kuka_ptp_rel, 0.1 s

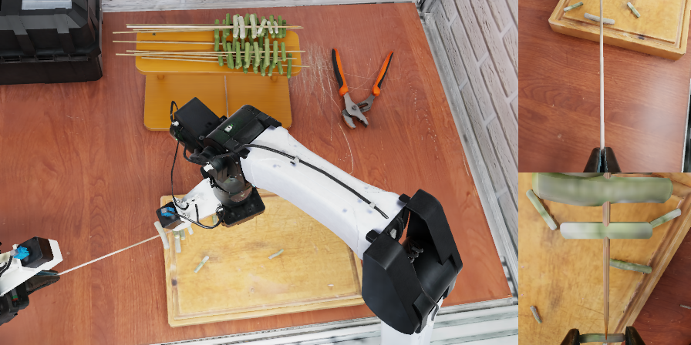R joints 44 112 93 -71 1 -69, 270 -48 103, 0 -1 -100, 92 39 -1, 31. L joints 16 53 31 -61 45 82, 161 226 105, 26 -65 -71, -93 -38 0, 1. Camera -4 -5 872, 40 -11 -91, -5 -99 10

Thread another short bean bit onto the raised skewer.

R: PTP_REL {A1 0.57, A2 0.41, A3 0.61, A4 -0.20, A5 -0.12, A6 0.50}
R: GRIP(27.4)
L: PTP_REL {A1 0.00, A2 0.00, A3 0.00, A4 0.00, A5 -0.03, A6 0.13}
L: GRIP(0.0)
